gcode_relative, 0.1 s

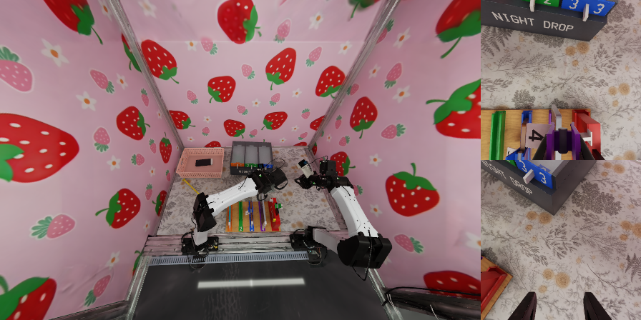R 290 -275 204, 56 32 -76, 50 -87 0, 45. L 241 -48 219, 49 -13 -86, 0 -99 15, 22. Camera -119 87 893, 63 -2 -77, -3 -100 0

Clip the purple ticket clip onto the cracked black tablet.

T1 G91 G1 X0.0 Y0.0 Z0.0 A0.0 B0.0 C0.0 S45.9
T2 G91 G1 X-1.6 Y-0.7 Z-3.2 A0.6 B0.2 C0.1 S15.2
